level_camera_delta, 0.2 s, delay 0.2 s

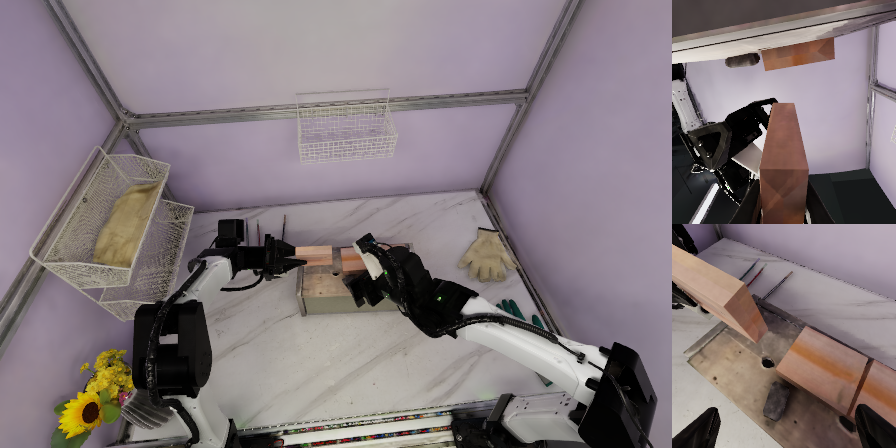R 51 656 383, -51 57 65, 78 -1 62, 91. L -96 656 425, 100 6 5, -4 -18 98, 21. Camera 882, -1 78 63, 100 2 0

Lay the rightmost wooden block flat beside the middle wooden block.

R489457506498449499501 L500490502595504502479
